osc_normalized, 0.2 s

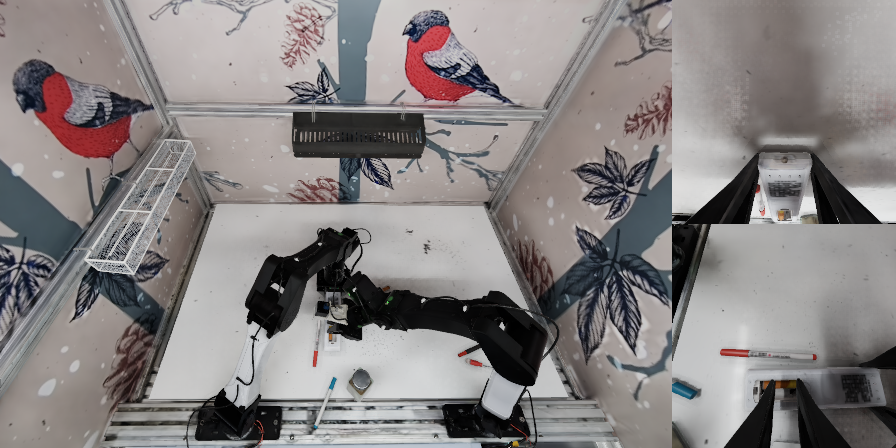R 220 79 53, 4 65 -76, 100 -4 1, 19. L 342 75 15, -12 2 -99, -2 -100 -1, 49. Camera -99 85 884, 64 -2 -76, -1 -100 2

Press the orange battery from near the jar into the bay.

[0.001, 0.001, -0.024, -0.005, 0.000, 0.002, 0.60, 0.000, -0.002, 0.000, -0.004, 0.003, 0.000, 0.87]
